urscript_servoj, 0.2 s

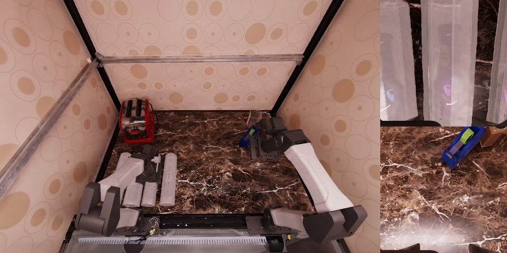R joints 10 73 77 -71 4 9, 238 -268 204, 41 -1 -91, -1 -100 0, 74. L joints -12 78 42 -45 -3 -11, 189 268 28, 17 3 -99, 0 -100 -3, 73. Camera -125 62 876, 64 -1 -77, -1 -100 0
servoj([0.1682, 1.2750, 1.3525, -1.2356, 0.0704, 0.1643]) # right
rq_move(0) # right
servoj([-0.2014, 1.3553, 0.7264, -0.7838, -0.0610, -0.1880]) # left
rq_move(4) # left

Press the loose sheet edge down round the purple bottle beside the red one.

servoj([-0.2122, 1.2867, 0.8796, -0.9252, -0.0534, -0.2029]) # left
rq_move(1) # left
